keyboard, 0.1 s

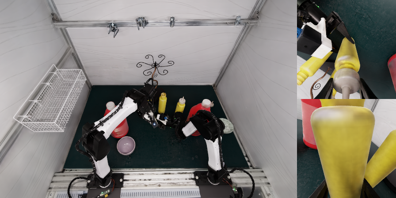R 33 800 486, -94 12 31, 27 -31 91, 54. L -3 671 450, 21 94 28, -85 31 -42, 42. Camera 880, 0 76 64, 100 0 0

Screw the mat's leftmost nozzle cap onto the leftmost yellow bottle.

R> a3 r1 j1 z10 L> x5
